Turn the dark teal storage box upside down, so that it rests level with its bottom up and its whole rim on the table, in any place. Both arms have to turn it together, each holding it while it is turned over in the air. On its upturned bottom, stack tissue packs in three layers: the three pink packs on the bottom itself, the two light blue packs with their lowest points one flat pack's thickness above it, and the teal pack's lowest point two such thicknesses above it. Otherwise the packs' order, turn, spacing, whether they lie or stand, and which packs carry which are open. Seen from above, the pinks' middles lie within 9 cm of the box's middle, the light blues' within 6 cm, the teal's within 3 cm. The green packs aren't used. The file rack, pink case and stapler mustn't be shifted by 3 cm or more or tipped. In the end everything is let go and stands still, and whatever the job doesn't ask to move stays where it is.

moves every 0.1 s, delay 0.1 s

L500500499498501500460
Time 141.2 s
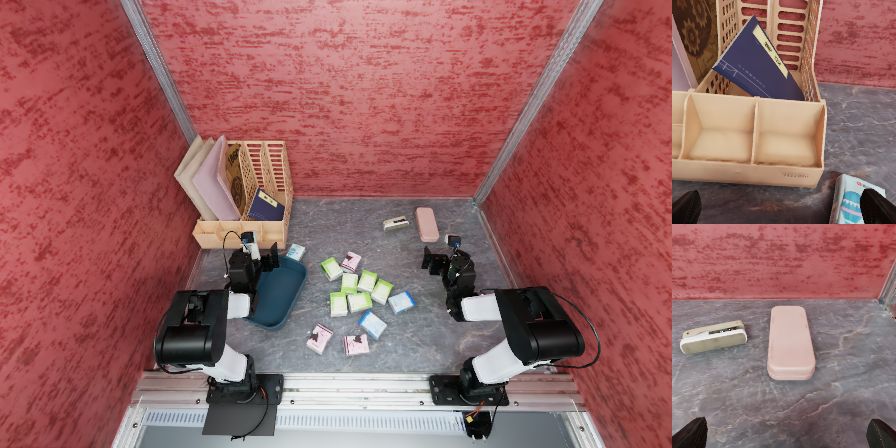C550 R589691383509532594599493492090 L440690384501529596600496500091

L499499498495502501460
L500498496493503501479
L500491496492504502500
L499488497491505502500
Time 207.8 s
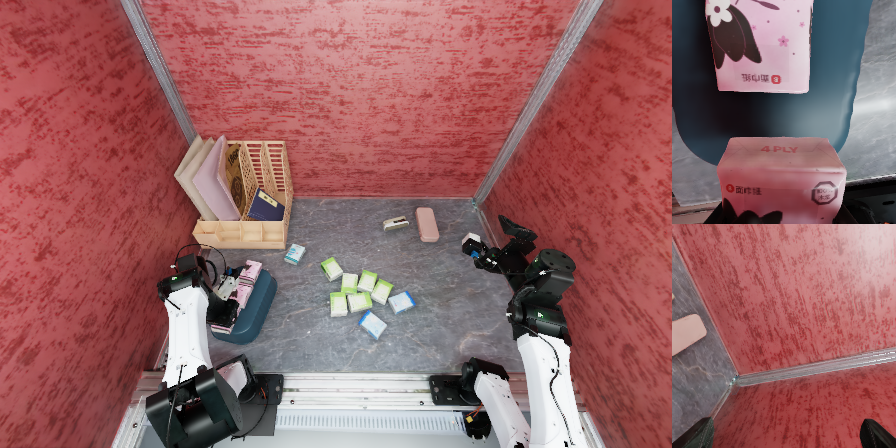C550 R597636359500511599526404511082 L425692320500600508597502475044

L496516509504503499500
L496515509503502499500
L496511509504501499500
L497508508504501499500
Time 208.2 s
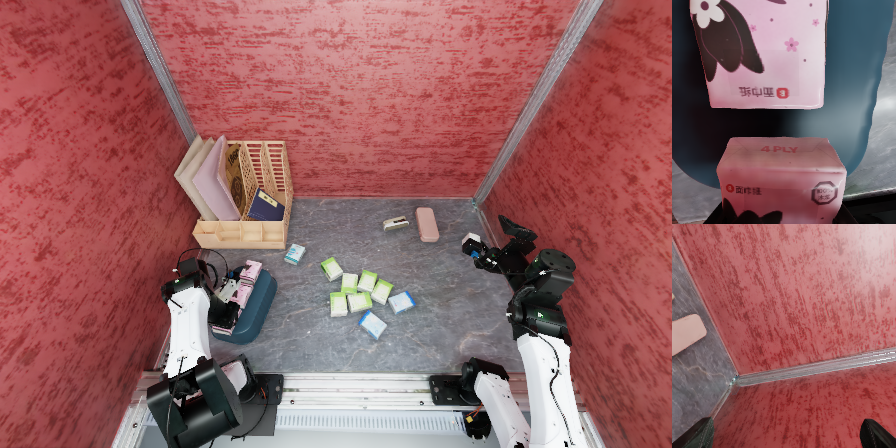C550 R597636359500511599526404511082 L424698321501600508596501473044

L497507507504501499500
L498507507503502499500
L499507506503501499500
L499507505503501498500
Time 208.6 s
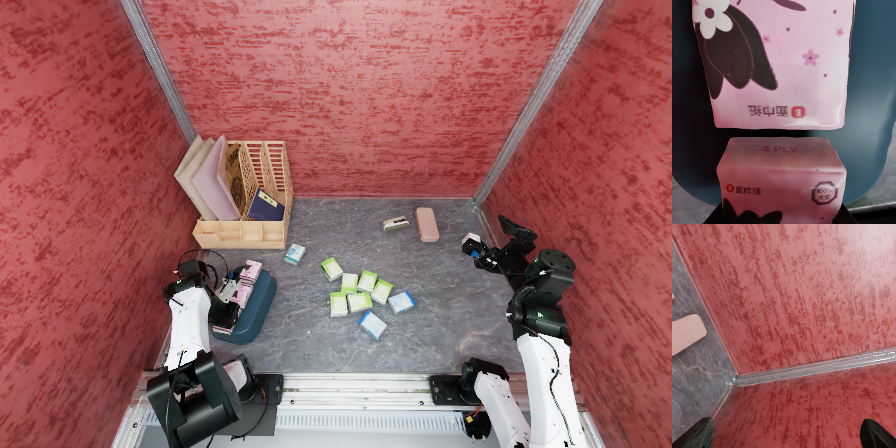C550 R597636359500511599526404511082 L423700322500600509596502473044

L499504504503501498500
L500502503502501498500
L501499503502501499500
L502499502
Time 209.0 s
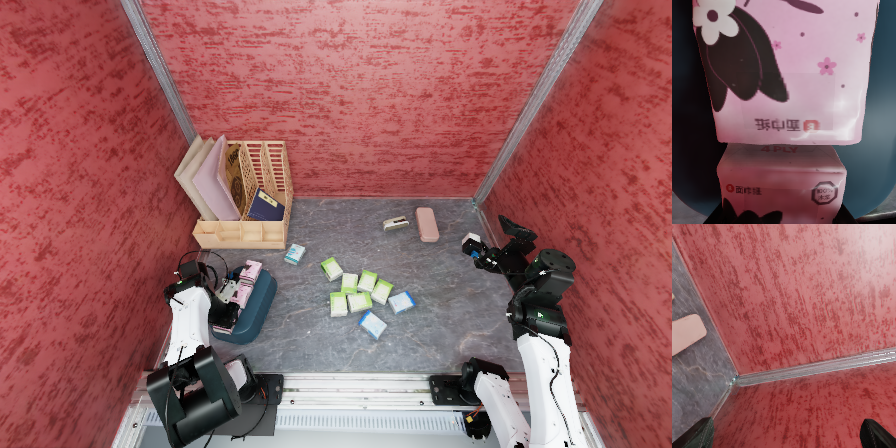C550 R597636359500511599526404511082 L422702323500600509596502473044

L502499502
L502499501
L502499501
L502499501
hold
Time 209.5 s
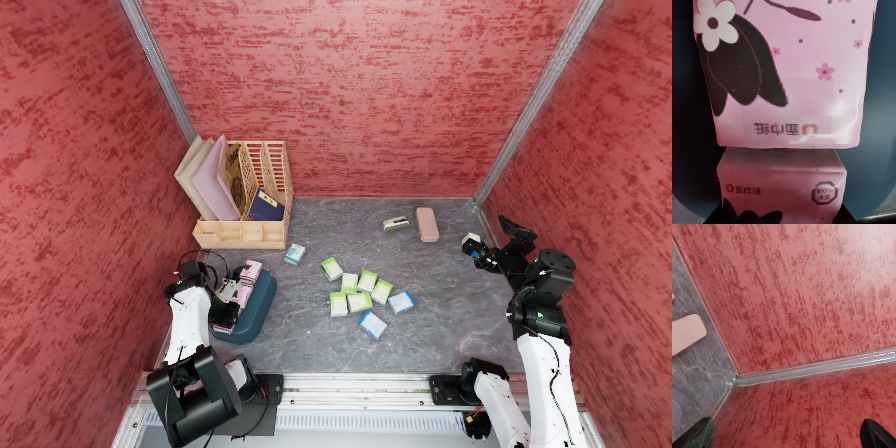C550 R597636359500511599526404511082 L423702323501599510596502473044

hold
hold
hold
hold
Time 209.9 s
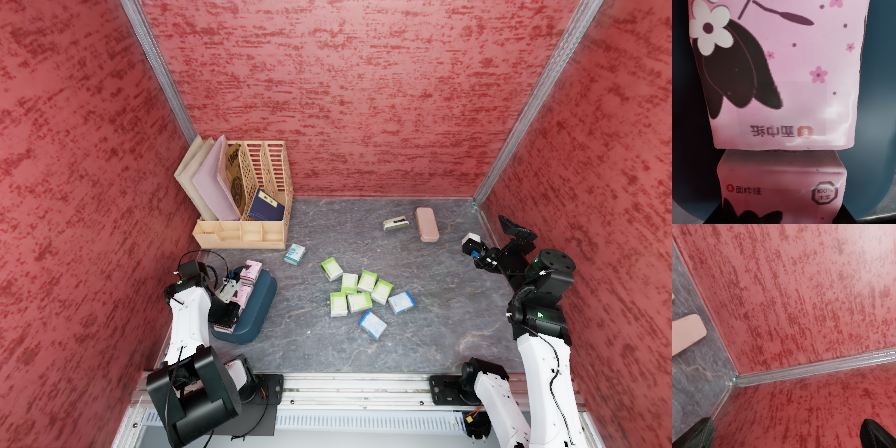C550 R597636359500511599526404511082 L423702324502599510596501472044

hold
hold
hold
L500500499500500500526
L500500499500500500526
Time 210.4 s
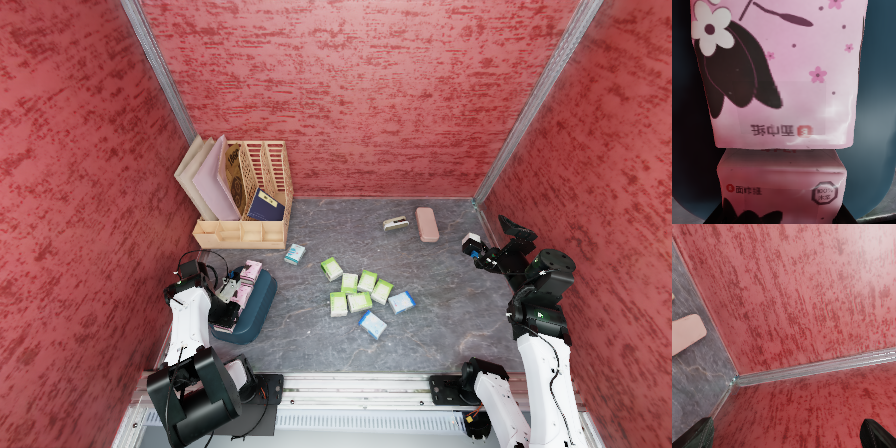C550 R597636359500511599526404511082 L423702324502599511596501472049

L500500499500500500515
hold
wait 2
L500487500
L500474500
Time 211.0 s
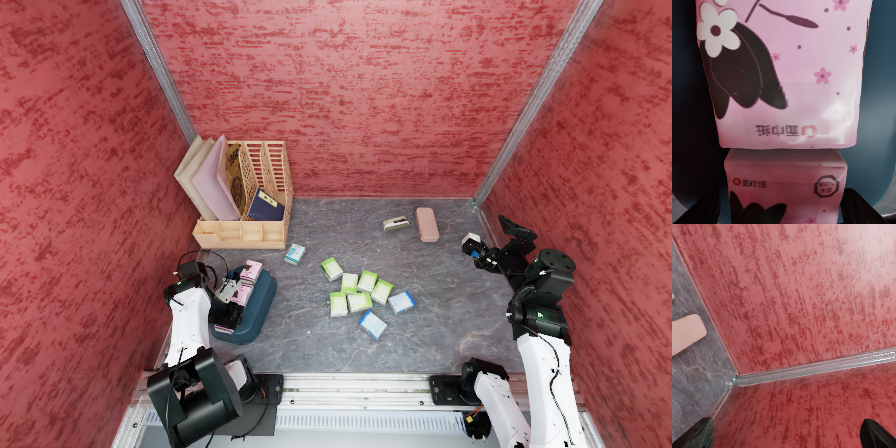C550 R597636359500511599526404511082 L423702323502599511596502472068

L505458505500501500505
L510449510501503500505
L523465515500505499500
L534485517498506498500
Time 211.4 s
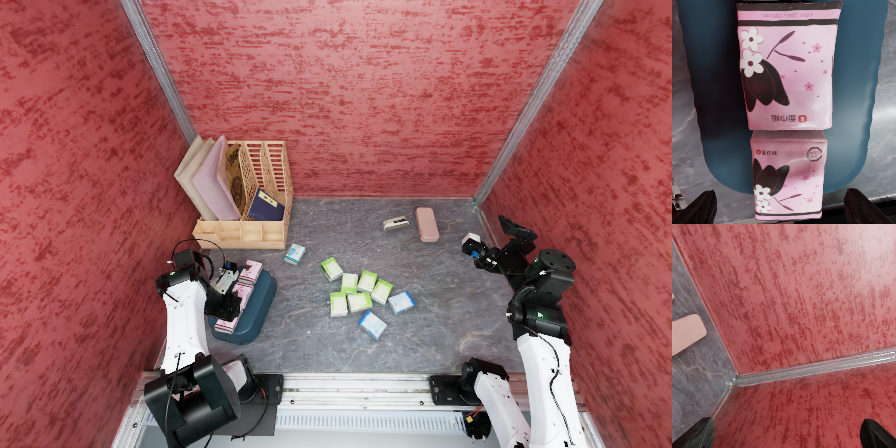C550 R597636359500511599526404511082 L425688328500599515595505468073

L529500512496503497500
L527502516497501498500
L527501522499501499500
L527499525501503500500
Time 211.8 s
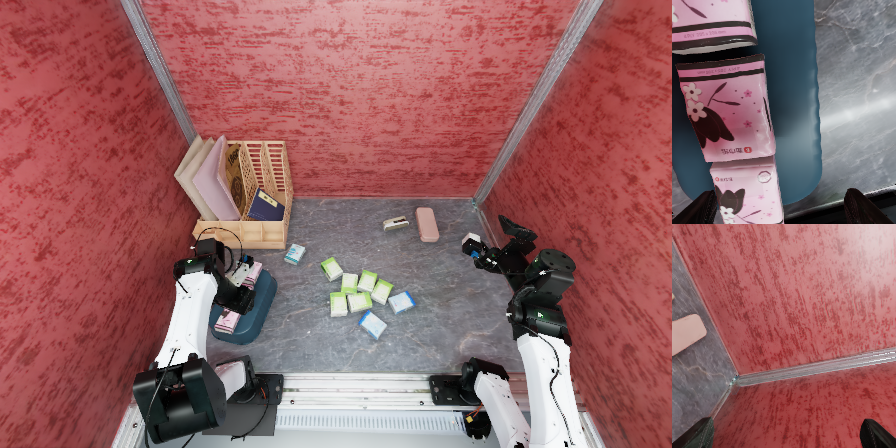C550 R597636359500511599526404511082 L434689330505599511592500461073

L528499529503503500500
L530498530504503501500
L534499532504504501500
L536499532504504501500
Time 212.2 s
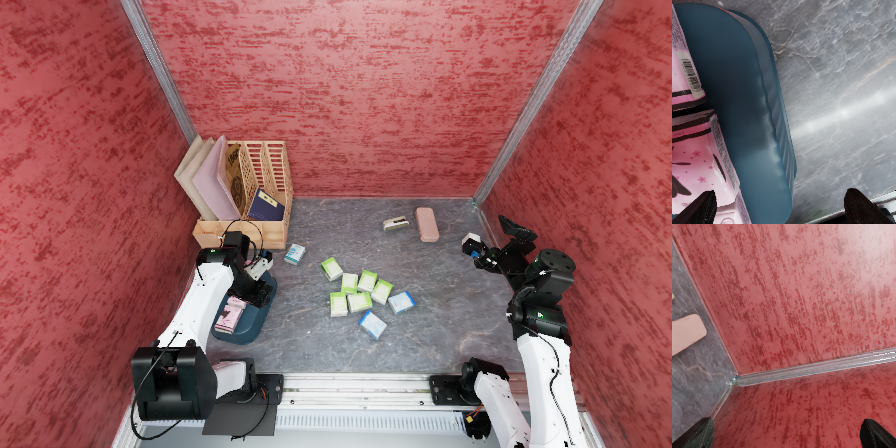C550 R597636359500511599526404511082 L445691336507599509588498453073

L536500532504504501500
L537500531505504501500
L528499526505502501500
L529499524505503500500
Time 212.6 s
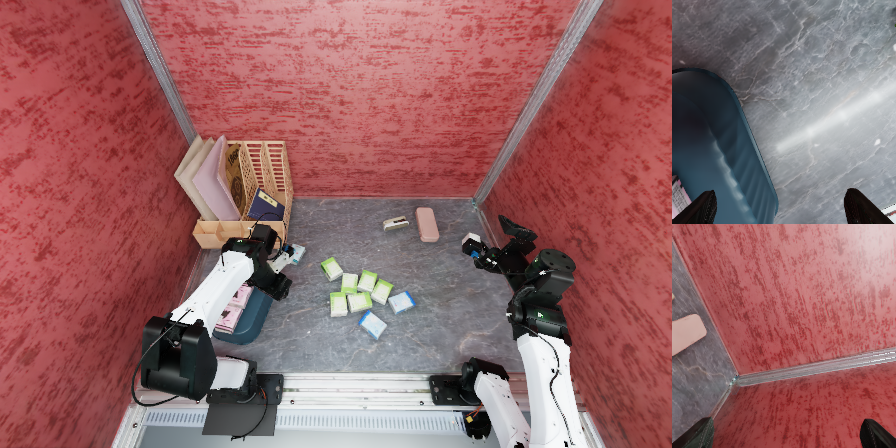C550 R597636359500511599526404511082 L458692342509599509583498444073

L533500524504504500500
L541501525504506500500
L533501522504504501500
L533500520505504500500
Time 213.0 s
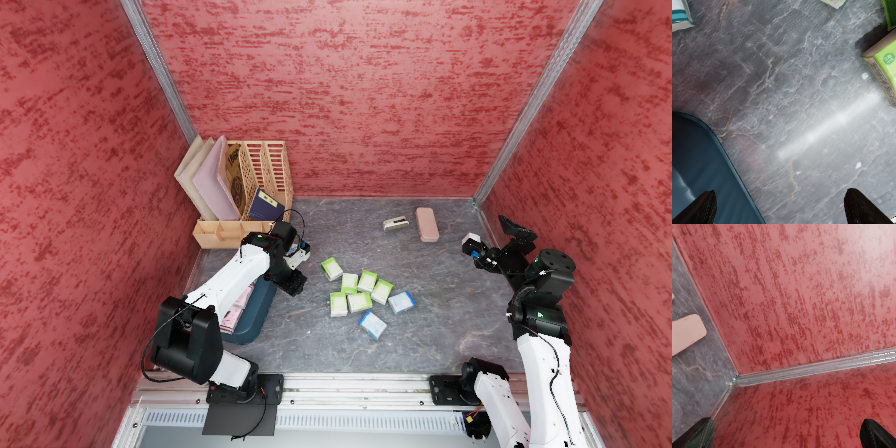C550 R597636359500511599526404511082 L470694347511599509578497437073

L536500519505504500500
L544501520504506500500
L536501518504505500500
L535501517504504500500
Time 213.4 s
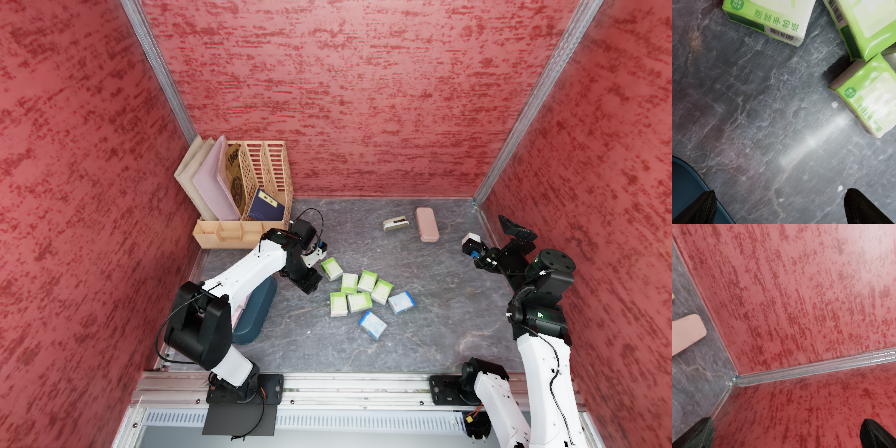C550 R597636359500511599526404511082 L480694349513599510573497432073

L537502514504505500500
L546502514504507500500
L538503512504505500500
L538503511504505500500
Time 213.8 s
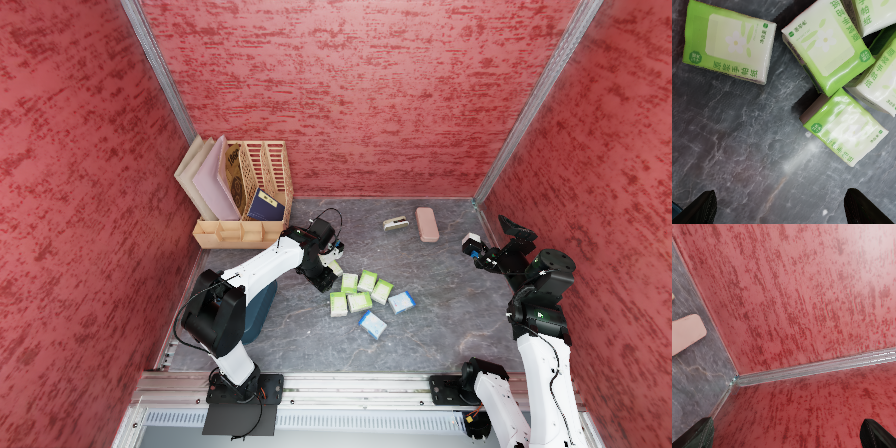C550 R597636359500511599526404511082 L492696351514599510567497426073

L539503509504505500500
L547503509504507500500
L539503507504505500500
L538503506504505500500
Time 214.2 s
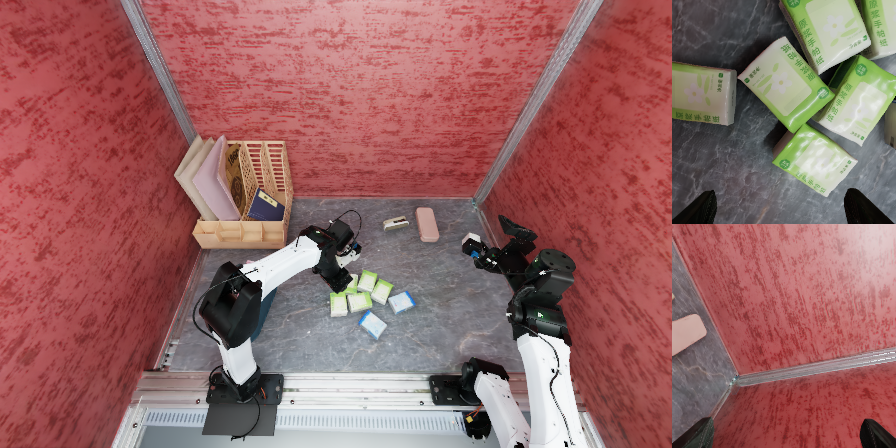C550 R597636359500511599526404511082 L505697351516598509559498419073

L539504504504505500500
L546505504504506500500
L539505502504505500500
L539505501504505500500
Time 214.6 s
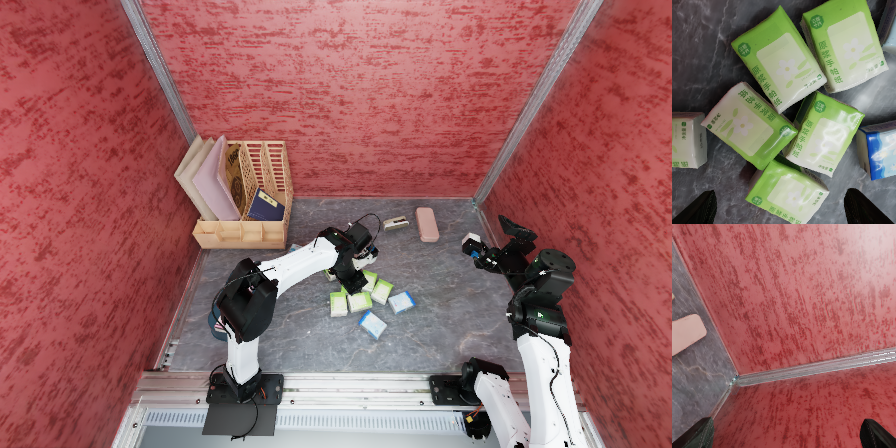C550 R597636359500511599526404511082 L517698350518598509552498415073

L540504500504505500500
L547505499504506500500
L538506497503505500500
L536507495502505501500
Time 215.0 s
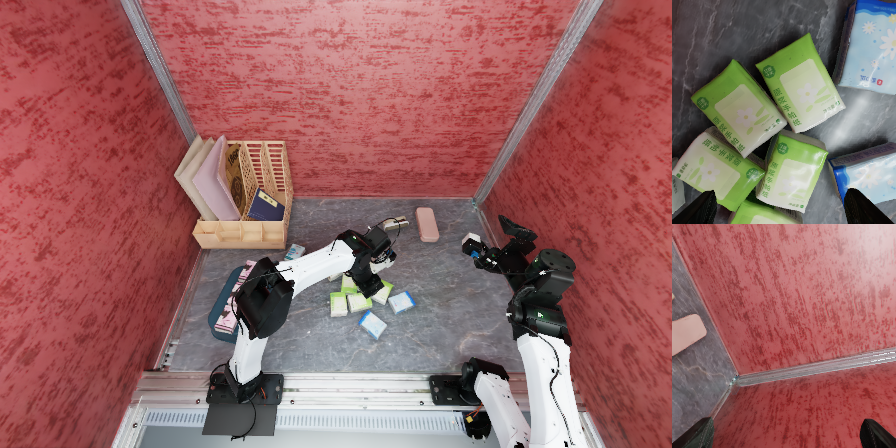C550 R597636359500511599526404511082 L528699348520597510546499411073

L536507494502505501500
L541507493503505501500
L535508491502505501500
L528508491501504502500
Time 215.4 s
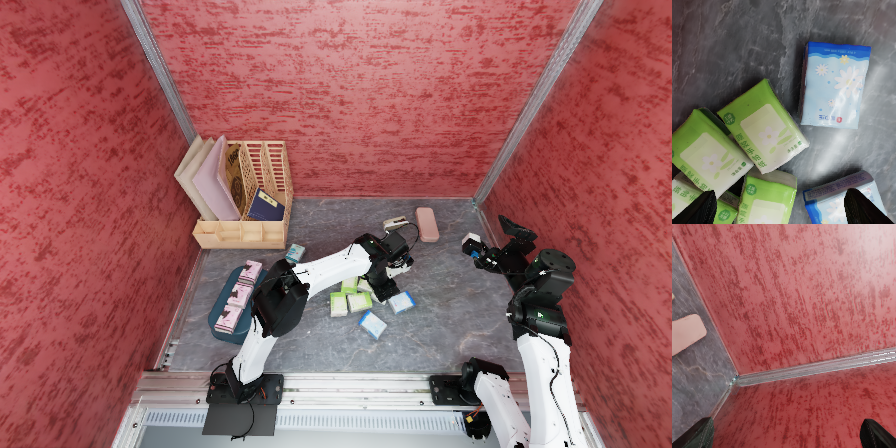C550 R597636359500511599526404511082 L539699346523597510539500408073

L522508494501502502500
L520507495502501502500
L518508494502501502500
L516507495501501502500
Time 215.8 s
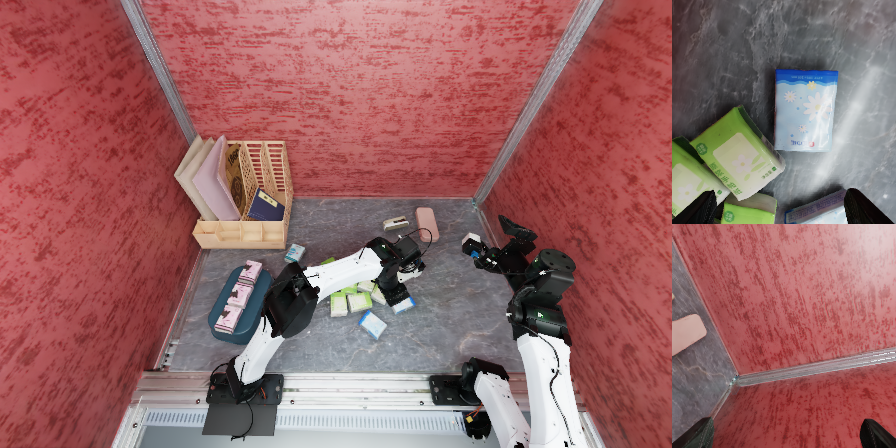C550 R597636359500511599526404511082 L547700343524597509535500406073

L514507497501501502500
L512507498
L511508497502500502500
L512508496502501502500
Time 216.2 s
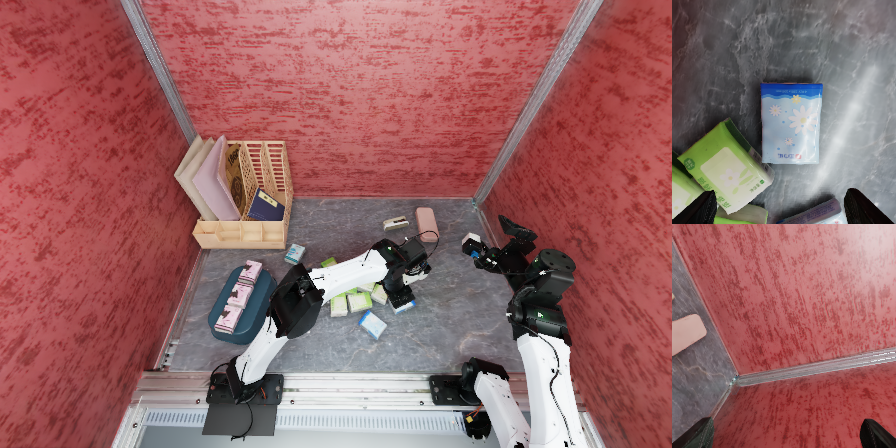C550 R597636359500511599526404511082 L549700342524597508533500406073

L512507497
L510507499
L507507500
L504507500
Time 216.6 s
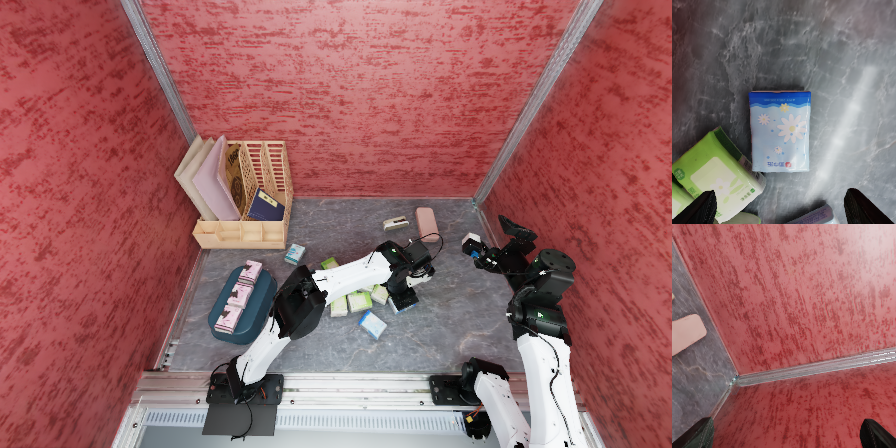C550 R597636359500511599526404511082 L551701341524597508532500405073

L505507500
L505507501
L505507501
L503506500
L501503500
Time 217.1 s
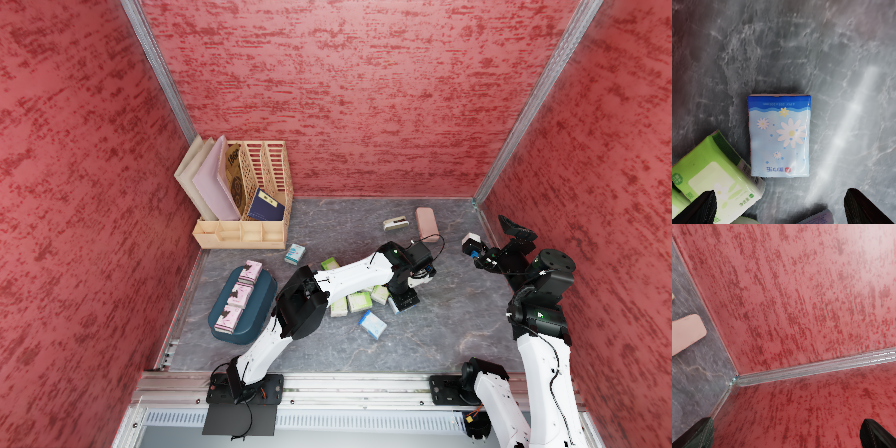C550 R597636359500511599526404511082 L552702341523597509532501405073

hold
hold
hold
hold
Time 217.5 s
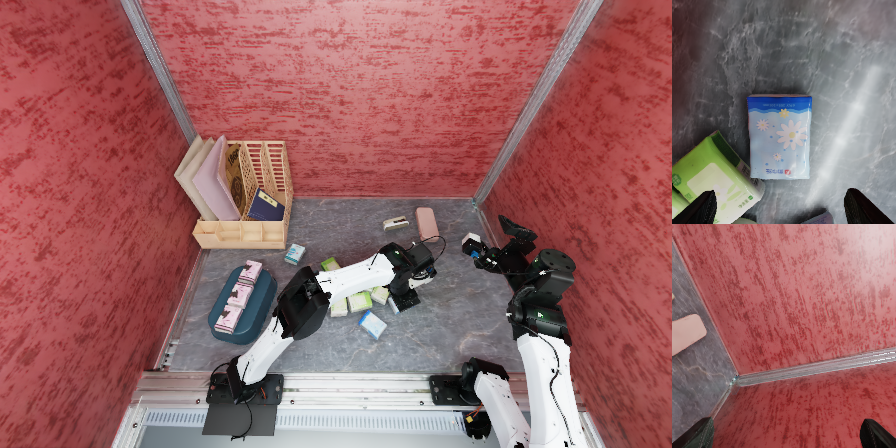C550 R597636359500511599526404511082 L553702341523597510532502405073

hold
L504515503
L508529506
L509529506
L510534506
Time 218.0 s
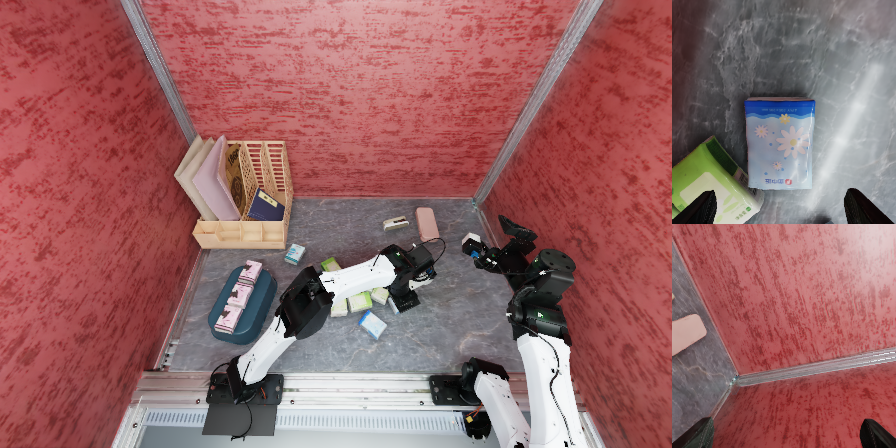C550 R597636359500511599526404511082 L553707341521597509532502405073

L511535506
L509526505
L507522504
L505516502
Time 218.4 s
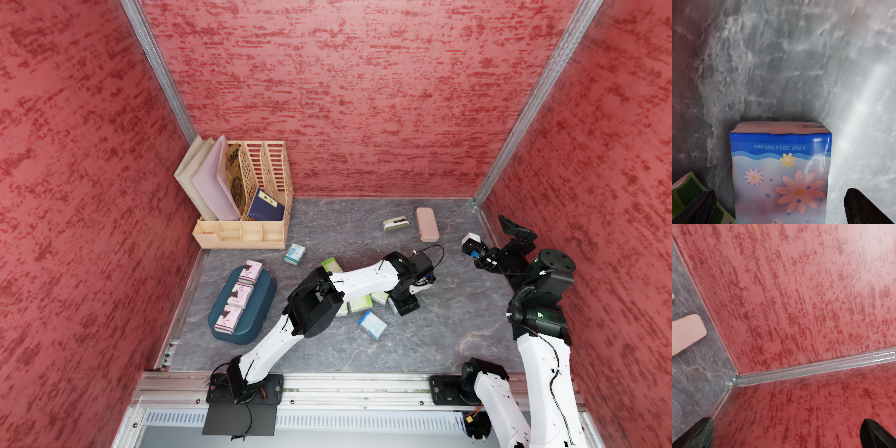C550 R597636359500511599526404511082 L556716342521597509532502405073

L504509502
L503507501
L501506500
L500507500
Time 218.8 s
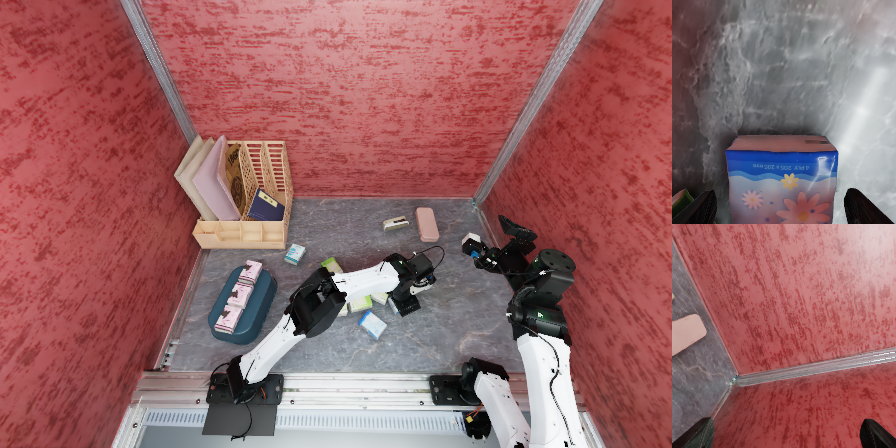C550 R597636359500511599526404511082 L557718343522597510532502405073

L499506499500501500495
L499506499500501500495
L499505499500501500491
L500503500500501500491
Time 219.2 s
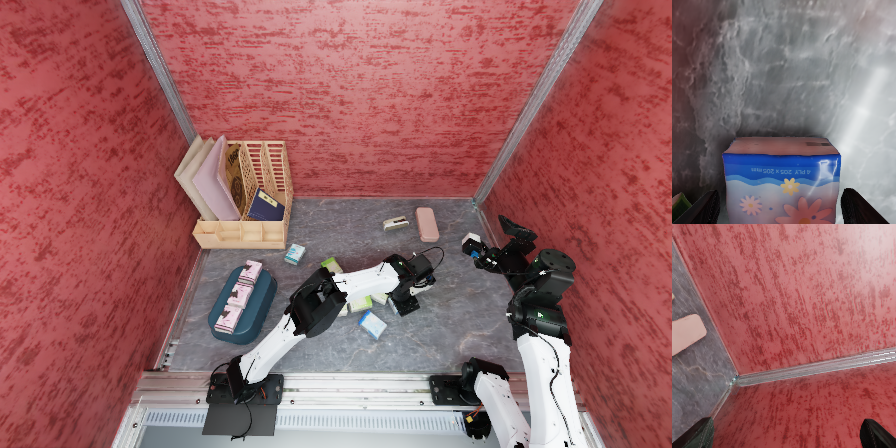C550 R597636359500511599526404511082 L557719343522597510532502405067

L500501500500501500491
L500501500500501500491
L500486500500500500491
L499471500500500500491
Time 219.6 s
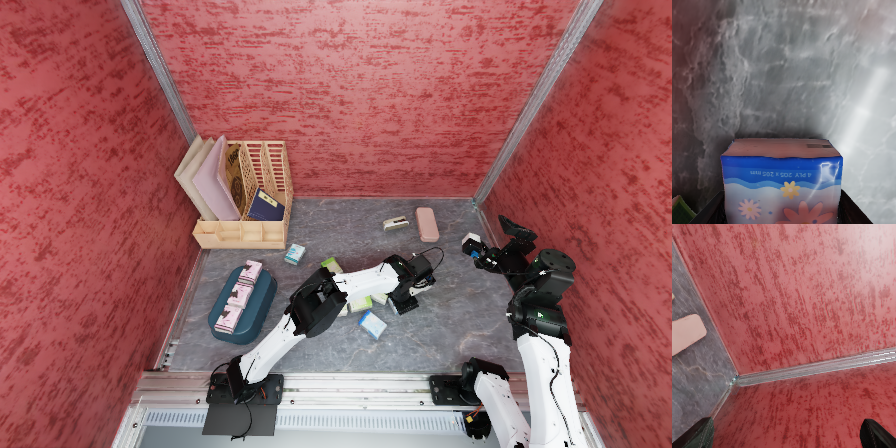C550 R597636359500511599526404511082 L557719343523597510532502405052

L491455503500498500491
L483442507500497500491
L469448511500494500491
L460451515501491498491
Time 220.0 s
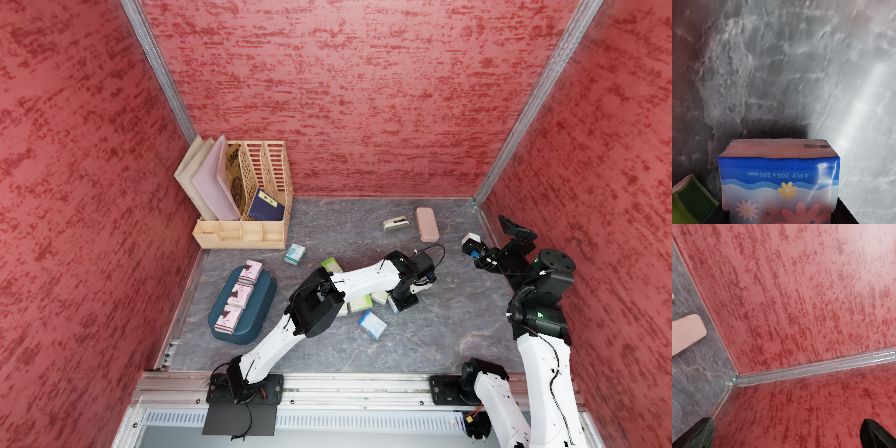C550 R597636359500511599526404511082 L555714343520598508533501405044

L463458516502491497495
L462467515502491497495
L464472514502490497495
L461475513502490497506
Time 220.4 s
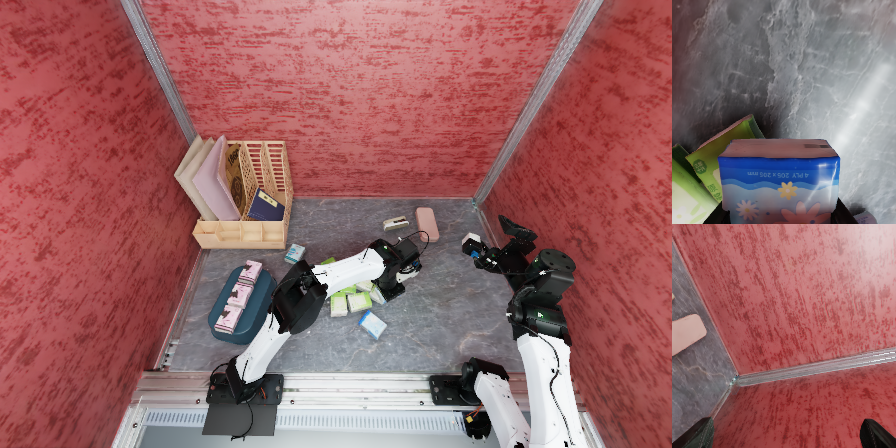C550 R597636359500511599526404511082 L543707347518598509540501408044

L461471515503489496500
L461468518504488495500
L460468518504488495500
L472471514504491495500
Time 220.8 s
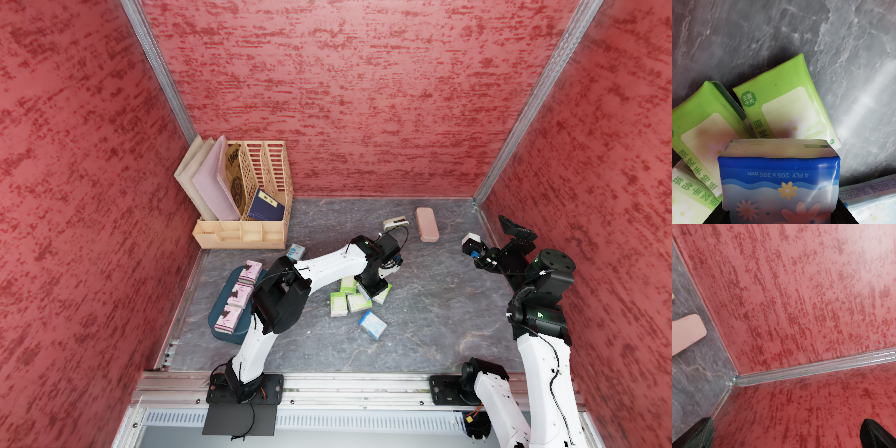C550 R597636359500511599526404511082 L530705350516598510549501413044

L470473512504491495500
L467475510504490496500
L459475509504489496500
L468474510504490496500
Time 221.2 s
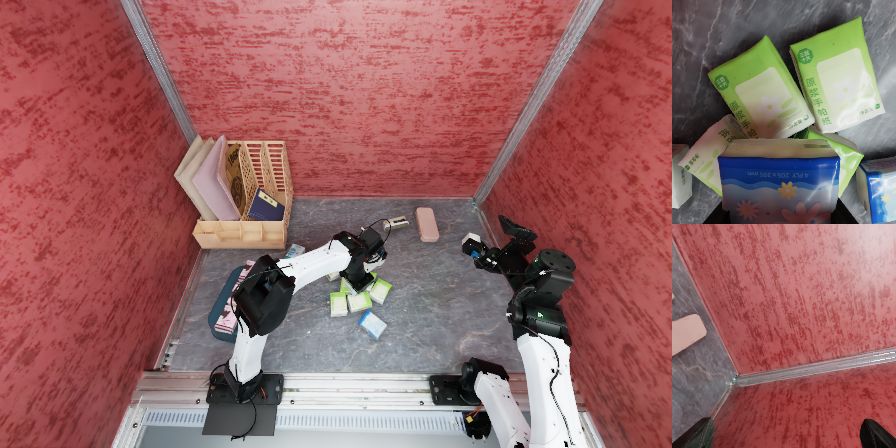C550 R597636359500511599526404511082 L517703353515598512557501418044

L468474510505490496500
L467475509504490496500
L458477506503489497500
L466477507503491497500
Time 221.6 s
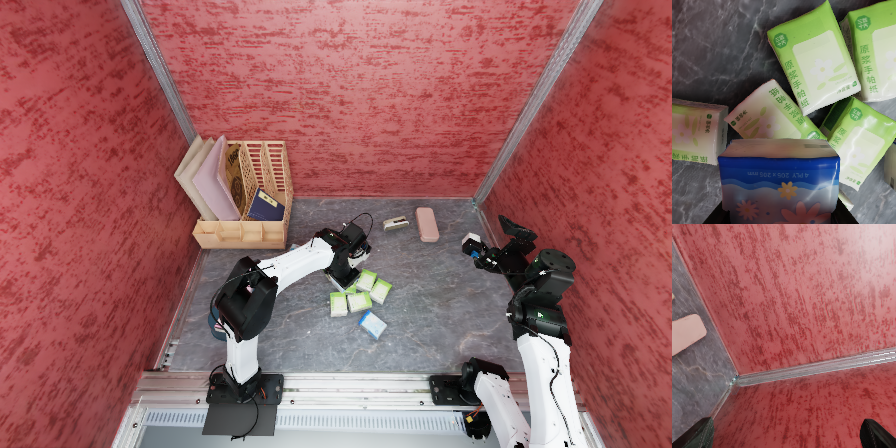C550 R597636359500511599526404511082 L506700355514598514565502424044

L466477505504491497500
L464479502503491498500
L457480500503490498500
L465480502503492498500
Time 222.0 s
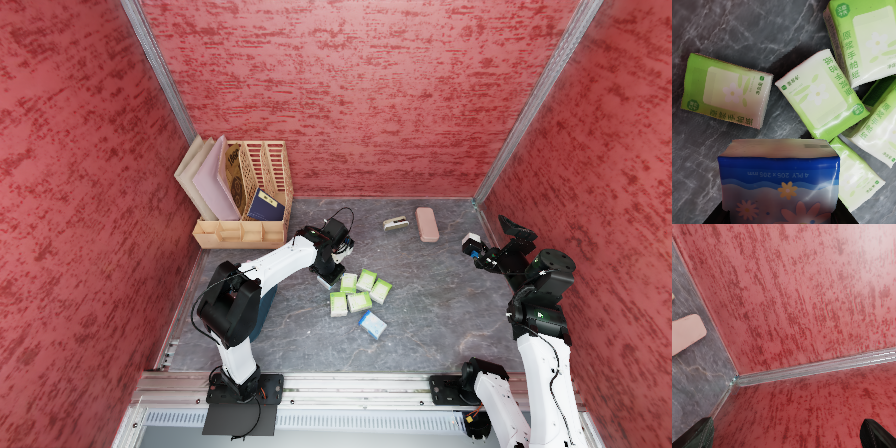C550 R597636359500511599526404511082 L497698357514598516571502430044

L464480500503492498500
L463480498502492498500
L456481496502491499500
L465481497502493499500
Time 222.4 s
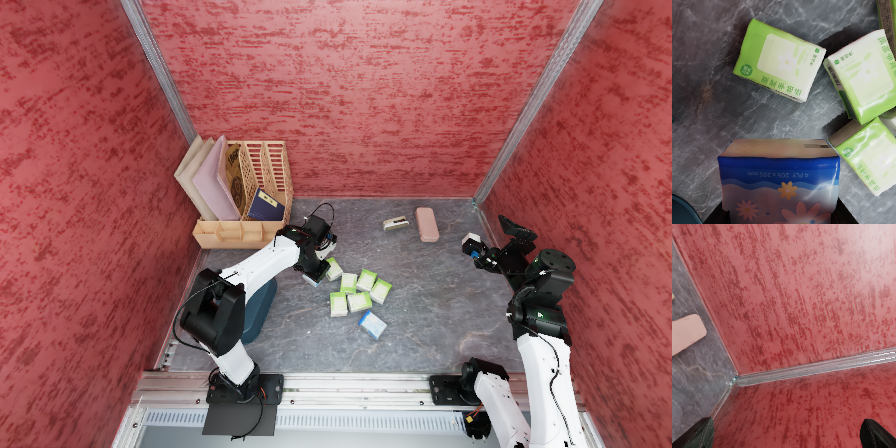C550 R597636359500511599526404511082 L485695358512597519578502438044

L466482494502494499500
L464484492501494499500
L456484490500492499500
L465484492501493499500
